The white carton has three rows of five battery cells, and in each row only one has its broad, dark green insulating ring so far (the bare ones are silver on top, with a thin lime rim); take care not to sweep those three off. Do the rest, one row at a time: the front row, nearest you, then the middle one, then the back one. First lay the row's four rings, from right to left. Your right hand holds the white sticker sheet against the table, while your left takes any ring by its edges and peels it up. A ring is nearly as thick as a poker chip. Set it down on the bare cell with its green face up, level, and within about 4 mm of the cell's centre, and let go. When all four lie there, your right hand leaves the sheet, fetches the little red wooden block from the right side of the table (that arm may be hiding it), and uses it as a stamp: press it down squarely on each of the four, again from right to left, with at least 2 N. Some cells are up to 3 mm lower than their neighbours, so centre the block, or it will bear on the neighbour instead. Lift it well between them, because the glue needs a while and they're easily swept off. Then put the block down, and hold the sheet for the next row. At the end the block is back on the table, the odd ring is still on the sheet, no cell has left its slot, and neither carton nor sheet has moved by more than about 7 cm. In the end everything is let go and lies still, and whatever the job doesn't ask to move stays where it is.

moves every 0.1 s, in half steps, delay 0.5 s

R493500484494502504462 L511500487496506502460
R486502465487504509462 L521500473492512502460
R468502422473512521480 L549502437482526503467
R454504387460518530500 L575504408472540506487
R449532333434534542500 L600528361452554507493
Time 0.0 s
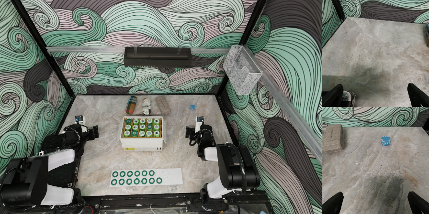C550 R559699378495547588600500506093 L400695371485550585598500518093

R459568290409550551500 L610556326431562510500
R464582274397564561500 L609576304419562512500
R468574274394576564500 L601582291413560511500
R426536312406568567500 L595568305423556510500
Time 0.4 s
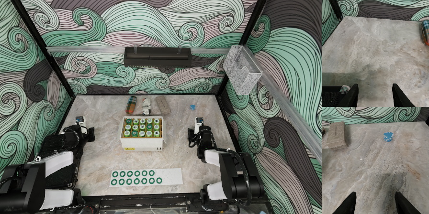C550 R555697372493551586600506505056 L403693366489552585599501512044

R384500350420556572500 L591542327435552509500
R363490394433540556500 L594524357452548505500
R360494424440530543500 L593516379462544504500
R382502456453522523500 L575516402472534504500
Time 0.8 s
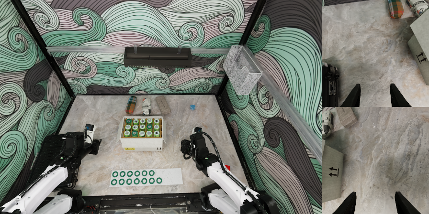C550 R542699345485573567594532486055 L421693346510568573598505481040

R399500477469516514500 L560516419480524505500
R429498488483510509500 L537518440486516507500
R447496489492504506500 L521516453492512508500
R470496492 L503512476496504506500
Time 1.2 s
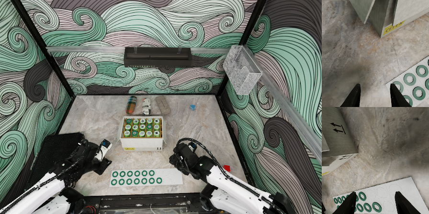C550 R522701322468586539577548457055 L439699321528585545585499448040

R484492497 L493506490498498506500
R490488503 L488506495498496506500
R490488505 L488506495498496506500
R490488503 L488506495498496506500
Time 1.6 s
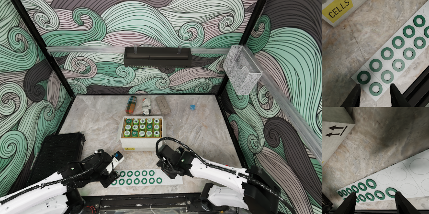C550 R508704316467591523573541446055 L451702307535589529573494431040

R492488504 L488506495498498506500
R494490504 L490506495
R498496502 L492504496
L494504498
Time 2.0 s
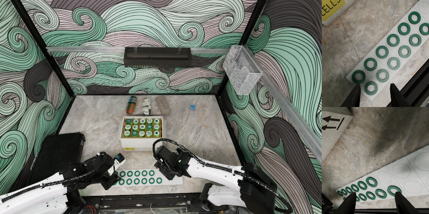C550 R506705315467592522573540444055 L452702305535590528572494431040

R504502498
R504502498
R504502498
hold
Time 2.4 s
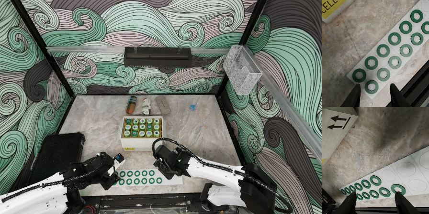C550 R505703316465591523572541444055 L451703305533590527573494431040

hold
hold
hold
R506508498498500496460 L498514498498500506500
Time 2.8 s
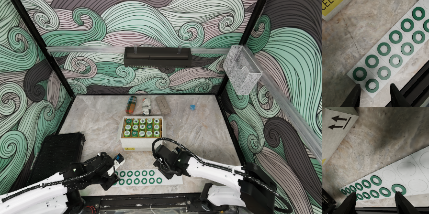C550 R505704316466591523572541444055 L451703304532591527573495431040

R512516495496500494460 L496530496493500512500
R521528491495500490464 L492538496489500515500
R529538490493500486484 L492540494489500513500
R537548484489500481500 L496530496491500510500
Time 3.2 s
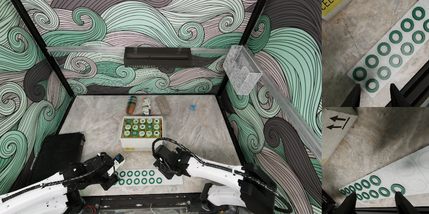C550 R505704315466591522572541444055 L451703304532591527573495431040

R543554478487500479500 L496526496494500508500
R547552475487500477500 L498518498496500506500
R548550473487500477500 L498516496496500506500
R545544474487500477500 L500508498
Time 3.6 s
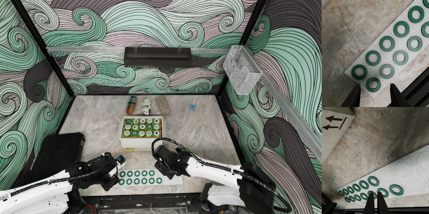C550 R505705315468592521573539444002 L449708303524594522573497432040

R547542475487500477500 L500504500
R550538473487500479500
R554538469485500479500
R556538469485500479500
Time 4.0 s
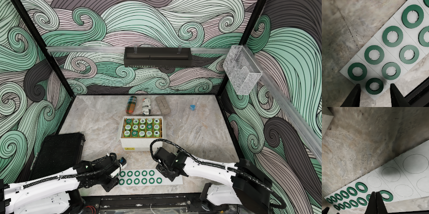C550 R509710313475595517576530442000 L448712302518597517573498432040

R554540469485500477500
R544532472489500483500
R533522480491500487500
R533522480491500487500
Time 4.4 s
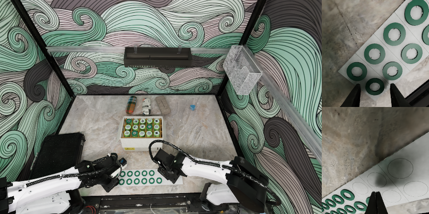C550 R513714310482598512578521441000 L447713302517597516573499432040

R533522480491500487500
R533522480491500487500
R533522480493500488500
R533522480493500488500
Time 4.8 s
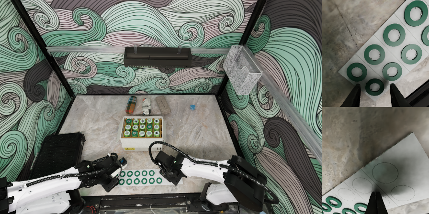C550 R516717308487599509579516440000 L448713302517597516573499432040

R533522480493500488500
R533522482493500488500
R533522482493500488500 L498504498498500502500
R533522482493500488500 L496510496496500506500
R533522482493500488500 L494512496494500508500
R533522482493500488500 L492514494494500508500
R533522482493500488500 L492514494494500508500
R533522482491500487500 L490512491494500508500
R533522482493500488500 L492512494496500506500
R533522482493500488500 L494508494
R533522480491500487500 L494506496
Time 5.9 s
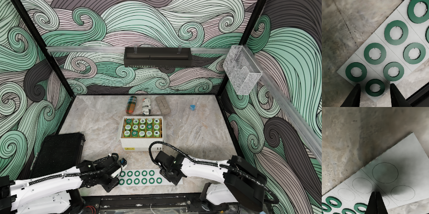C550 R516717308487599509579516440000 L447715302515598515573499432040

R533522482491500487500 L494506496
R533522480491500487500 L494506496
R533522480493500488500 L494506496
R533522480493500488500 L494506496
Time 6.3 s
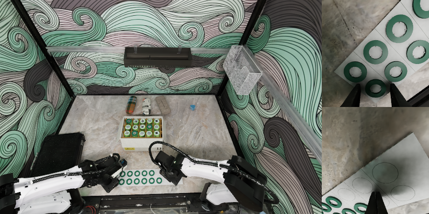C550 R516717308487599509579516440000 L446716301513598513573500432040

R533522480491500487500 L494506496
R533522482491500487500 L494506496
R533522482493500488500 L494506496498500504488
R533522480493500488500 L494504496498500504488
R533522480493500488500 L494504494496500502494
R533522480491500487500 L494504496
R533522482491500487500 L496504496
R533522482491500487500 L496504494
R533522480491500487500 L509496490490508491500
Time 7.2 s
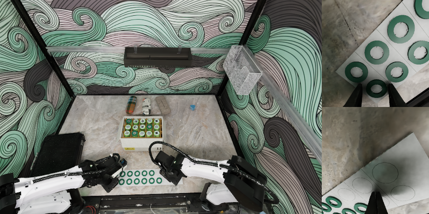C550 R516717308487599509579516440000 L446716302513598514573500432033

R533522480491500487500 L521490489483512479500
R533522480491500487500 L524476497488508469500
R533522480491500487500 L528462506492506464500
R533522480491500487500 L521448515510498466500
R533522480491500487500 L515438523521492473500
R533522480491500487500 L517424523517494489500
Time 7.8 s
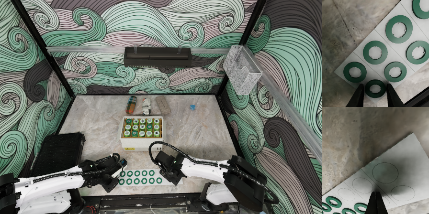C550 R516717308487599509579516440000 L447716301514598513573499432030

R533522480491500487500 L517418523504496506500
R533522480491500487500 L538396544495500518500
R533522480491500487500 L555382559491504524500
R533522480491500487500 L570376572491504524500
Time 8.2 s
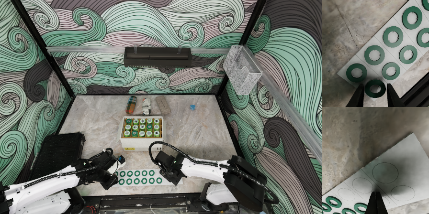C550 R516717308487599509579516440000 L448711303527595513573488433030

R533522480491500487500 L576376574491506524500
R533522480491500487500 L586380581495508520500
R533522480491500487500 L591388587495508520500
R531522480491500487500 L599418593497508518500
